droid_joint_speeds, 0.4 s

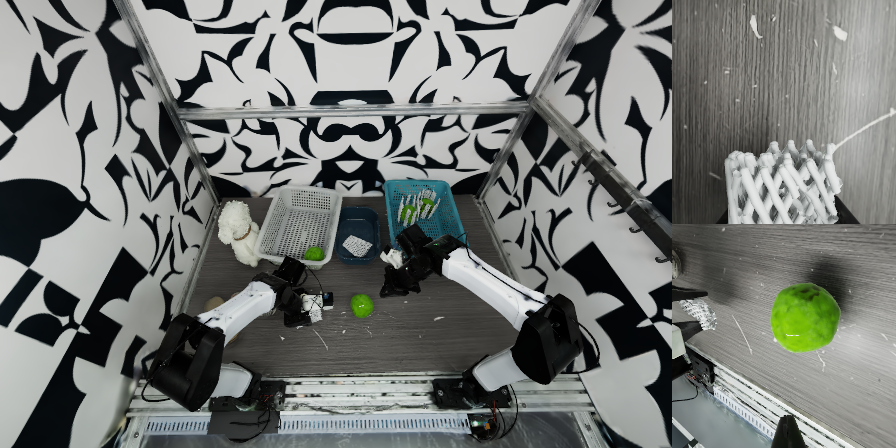R joints 30 87 71 -60 -30 27, 227 -72 156, -8 54 -84, 11 -83 -54, 0. L joints -24 80 44 -41 18 58, 203 150 52, 3 -36 -93, -100 -9 1, 42. Camera -127 63 907, 63 0 -78, -1 -100 0

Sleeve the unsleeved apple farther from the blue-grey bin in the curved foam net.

[0.00, 0.00, 0.00, 0.00, 0.00, 0.00, 1.00, 0.25, -0.07, -0.31, 0.53, 0.63, -0.05, 0.54]
